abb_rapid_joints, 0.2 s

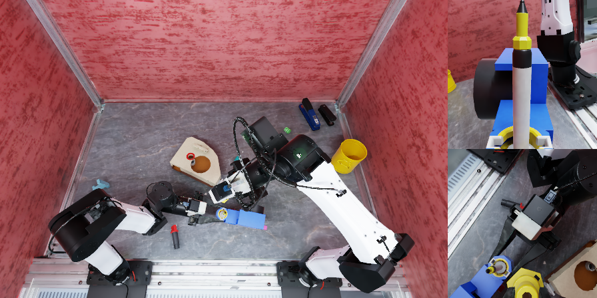R joints 41 82 98 -81 -35 -75, 156 -40 320, -12 65 -75, 85 46 27, 13. L joints -41 96 21 72 59 15, 152 -22 158, -19 -98 -4, -96 19 -21, 36. Camera -83 -38 924, 52 1 -85, 1 -100 -1
T_ROB_R: MoveAbsJ [41.1,81.9,98.2,-81.3,-35.2,-75.3], vmax, fine, tool0;
T_ROB_R: g_MoveTo 13.4;
T_ROB_L: MoveAbsJ [-40.8,96.3,21.4,71.8,59.1,15.1], vmax, fine, tool0;
T_ROB_L: g_MoveTo 35.9;

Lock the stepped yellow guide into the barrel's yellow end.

T_ROB_R: MoveAbsJ [42.6,79.3,99.5,-87.3,-38.7,-78.5], vmax, fine, tool0;
T_ROB_R: g_MoveTo 0.0;
T_ROB_L: g_MoveTo 0.0;
